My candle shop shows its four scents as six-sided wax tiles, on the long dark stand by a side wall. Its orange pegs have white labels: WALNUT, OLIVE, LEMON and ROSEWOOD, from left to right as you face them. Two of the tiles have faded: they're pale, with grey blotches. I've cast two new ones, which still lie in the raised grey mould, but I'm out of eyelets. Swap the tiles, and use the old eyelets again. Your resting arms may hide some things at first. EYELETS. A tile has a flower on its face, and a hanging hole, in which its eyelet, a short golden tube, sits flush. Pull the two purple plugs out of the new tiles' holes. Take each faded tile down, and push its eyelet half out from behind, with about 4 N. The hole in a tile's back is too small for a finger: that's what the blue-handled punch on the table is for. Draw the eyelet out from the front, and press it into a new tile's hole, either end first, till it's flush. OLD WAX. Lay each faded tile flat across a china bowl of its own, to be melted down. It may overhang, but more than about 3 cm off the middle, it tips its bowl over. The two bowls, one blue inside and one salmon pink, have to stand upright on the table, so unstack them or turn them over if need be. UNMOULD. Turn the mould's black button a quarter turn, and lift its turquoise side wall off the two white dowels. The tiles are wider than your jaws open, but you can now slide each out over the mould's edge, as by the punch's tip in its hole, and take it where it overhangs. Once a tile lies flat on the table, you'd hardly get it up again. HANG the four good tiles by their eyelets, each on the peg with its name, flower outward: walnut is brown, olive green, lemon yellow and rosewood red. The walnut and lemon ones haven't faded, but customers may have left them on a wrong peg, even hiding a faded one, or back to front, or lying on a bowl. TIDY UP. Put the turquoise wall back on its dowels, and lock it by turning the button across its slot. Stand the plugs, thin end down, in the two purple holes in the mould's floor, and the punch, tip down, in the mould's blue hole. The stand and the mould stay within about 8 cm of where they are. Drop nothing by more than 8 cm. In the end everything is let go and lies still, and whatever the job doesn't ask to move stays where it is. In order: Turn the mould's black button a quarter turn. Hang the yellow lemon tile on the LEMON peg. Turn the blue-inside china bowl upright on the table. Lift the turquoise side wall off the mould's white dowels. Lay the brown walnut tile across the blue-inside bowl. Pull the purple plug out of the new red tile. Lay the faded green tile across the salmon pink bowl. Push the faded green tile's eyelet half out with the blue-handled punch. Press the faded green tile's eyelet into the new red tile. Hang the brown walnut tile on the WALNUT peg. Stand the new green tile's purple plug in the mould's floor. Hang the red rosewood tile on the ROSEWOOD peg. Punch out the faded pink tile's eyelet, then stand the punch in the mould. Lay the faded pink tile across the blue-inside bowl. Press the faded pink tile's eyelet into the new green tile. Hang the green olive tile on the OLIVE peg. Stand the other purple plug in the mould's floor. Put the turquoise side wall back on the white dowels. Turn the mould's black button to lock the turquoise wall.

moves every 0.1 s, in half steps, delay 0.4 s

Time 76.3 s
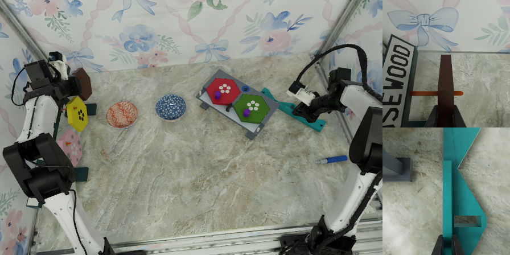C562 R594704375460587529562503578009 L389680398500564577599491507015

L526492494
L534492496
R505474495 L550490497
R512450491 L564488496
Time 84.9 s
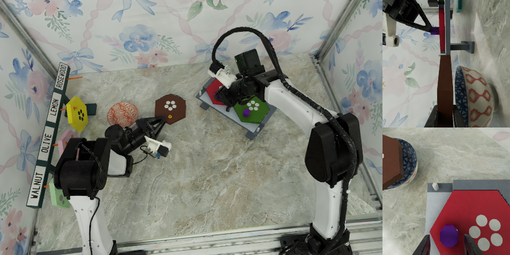C562 R520681382450577539562501578037 L473689363576504565497600497015

R500496502 L498524501
L500514502
hold
hold
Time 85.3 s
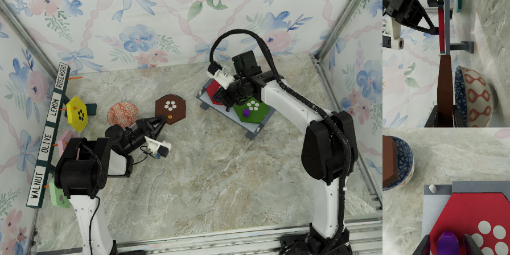C562 R519684383450578539563501578037 L473690363576504565497600497015

hold
hold
hold
R500502498498500500462 L500500500500500500525
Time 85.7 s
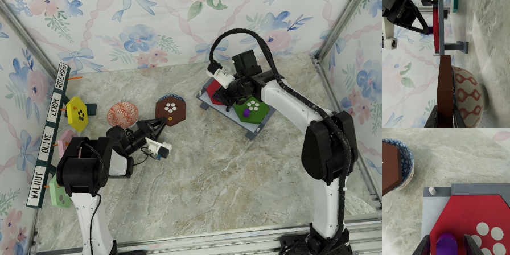C562 R519683383450577539563501578037 L473693363576505565497600496015

R500502498498500500462 L500500500500500500525
R500502498498500500482 L498500500500500500520
R500502498498498500482 L499510498494500499500
R500502498498498500482 L499514496492500500500
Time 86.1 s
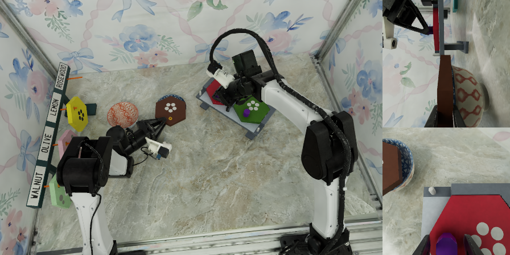C562 R519683383450577539563501578028 L473693363576505565497600496017

L499514496492500500500
L499514496492500500500
L499512496492500500500
L501510496494500501500
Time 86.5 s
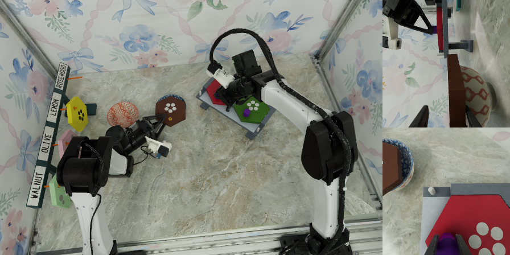C562 R519683383450577539563501578019 L473691364576503565497600499038

L501508496
L501504496
hold
R500496498 L488498489
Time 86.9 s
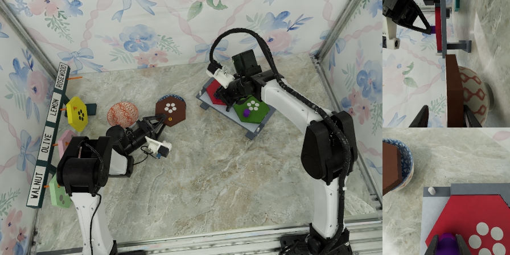C562 R519683383450578539563501578019 L473692364576504565497600497038

R499492498 L476494480
R499488498 L468490472
R499484498 L459478472506500499500
R500480498 L464438477513500499500
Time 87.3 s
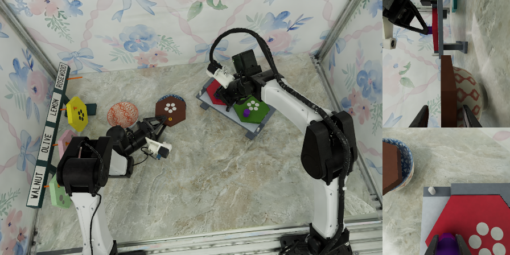C562 R519683383450578539563501578019 L473693363576506565497600495038

R500478498 L473408482513502499500
R500478498 L471398473504494491500
R499476498 L462412462491486484500
R499476498 L452450452475476476500
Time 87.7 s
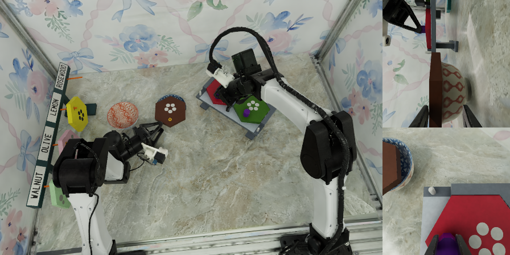C562 R519683383451578538562501578019 L469696358575509566497599489038

R499474498 L445474452468470470500
R500478500 L443480456465466467500
R500480500 L440478457467464466500
R500484502 L440474459467462466500
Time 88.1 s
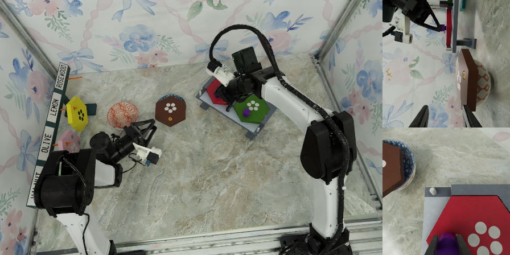C562 R519681383451579538562501578019 L464683353573505568500600492038

R500484502 L440474459467462466500
R499484504 L438480457465462465500
R499484504 L439486455465462465500
R499484504 L439494453461462464500
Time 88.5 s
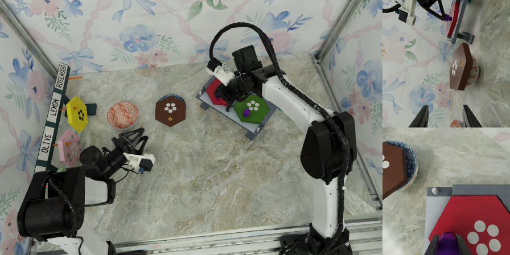C562 R519680383451579537562502578019 L457681343562509578516596476038

R499484504 L441500451459462464500
R499484504 L442504450458462461500
R500486502 L442510448456462461500
R500486502 L443520444452462460500
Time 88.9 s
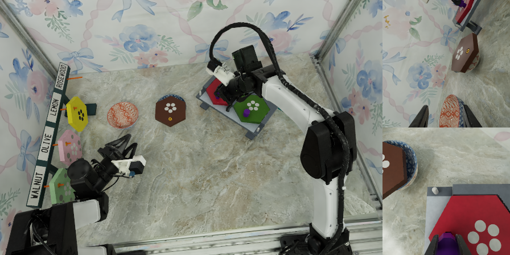C562 R519680383451579536562502578019 L448676335549513586534588468038

R500488502 L446524442450464460500
R500488502 L448526441448464457500
R500488502 L448518441450466458500
R500490502 L450506441454466459500
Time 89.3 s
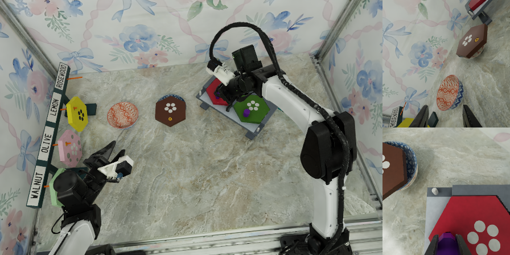C562 R519680383451579537562502578019 L439671328534518592552578465038

R500492500 L454502440458466459500
R500496500 L463500438459470458500
L465496437460472458500
L466490435464472459500
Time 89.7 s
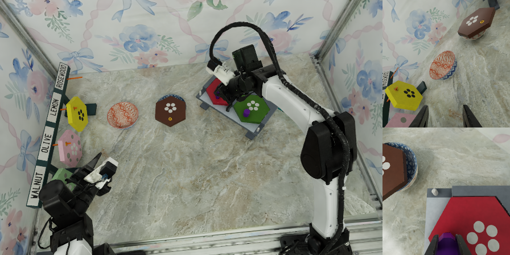C562 R519679383450578537562502578019 L430673319520532592571560464038

R500506498 L470492435466472459500
R500506498 L472492434466474461500
R502504500 L472490436467476464500
R502504500 L468486435469478464500
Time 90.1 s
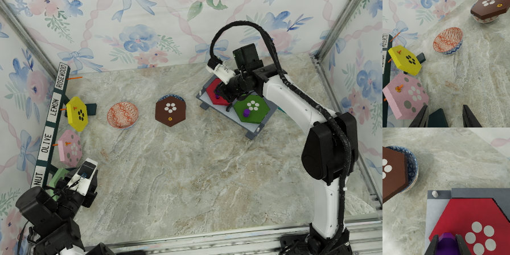C562 R519678383450578538562501579019 L420672310507547588586541471038

R500504498 L466486435471478467500
R500504498 L464484434473480467500
R500504498 L463484438474482469500
R502504500 L474484453480488479500
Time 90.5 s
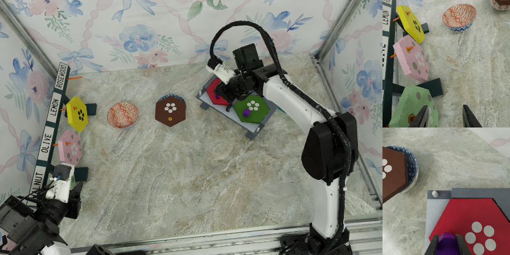C562 R519678383450578538562501579019 L411671300500562579597520484038

R500504500 L476494462482490481500
R500504498 L477500466483490486500
R500504498 L470498470484488488500
R502504500 L474496478488490491500
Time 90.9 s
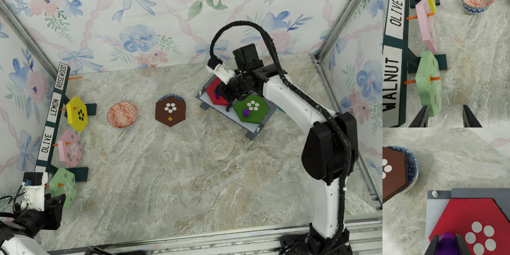C562 R519678383450578538562501579019 L401670290501573568600501498038

R502504500 L485502492493496496500
R500504498 L495504503
R500504498 L498506508
R500504498 L497508512
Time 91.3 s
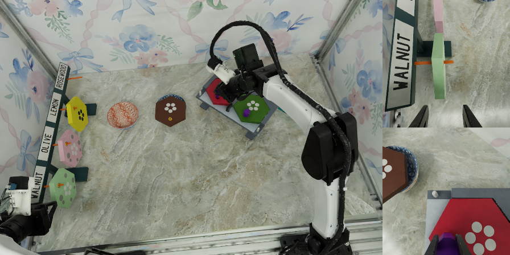C562 R519678383450578538562501579019 L397672285503579561600492505038

R502504500 L501512513
R500504500 L499512514
L499514514
L498508510
